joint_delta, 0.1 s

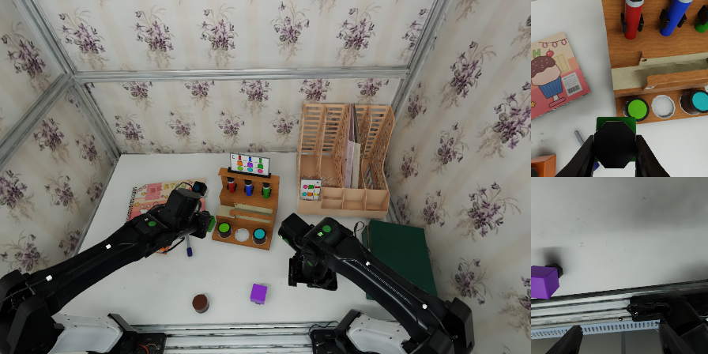R joints 40 68 61 -85 -1 48, 119 -193 148, -2 0 -100, -12 -99 0, 65. L joints -36 79 57 -27 -11 -13, 319 110 158, 63 -22 -74, -33 -94 0, 34. Camera -127 -76 873, 65 -1 -76, -2 -100 0

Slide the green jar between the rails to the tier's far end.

R500500500500500500501 L553641622562564562466
